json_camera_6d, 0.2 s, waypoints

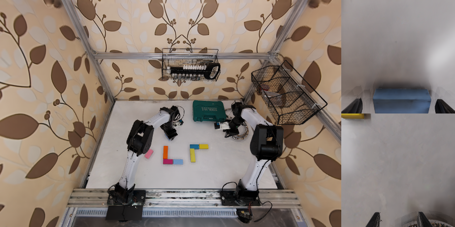R 369 134 942, -19 63 76, 1 -77 64, 40. L -13 149 995, 2 62 78, 54 65 -53, 81. Camera 889, -1 -63 -77
{"right": {"position": [0.369, 0.134, 0.942], "rotation": [-0.981, -0.133, -0.141, 0.012, -0.769, 0.639], "gripper": 0.040}, "left": {"position": [-0.013, 0.149, 0.995], "rotation": [0.841, -0.435, 0.322, 0.541, 0.654, -0.529], "gripper": 0.081}}

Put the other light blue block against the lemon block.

{"right": {"position": [0.369, 0.134, 0.942], "rotation": [-0.981, -0.133, -0.141, 0.012, -0.769, 0.639], "gripper": 0.040}, "left": {"position": [-0.017, 0.160, 0.999], "rotation": [0.841, -0.417, 0.344, 0.541, 0.646, -0.539], "gripper": 0.081}}
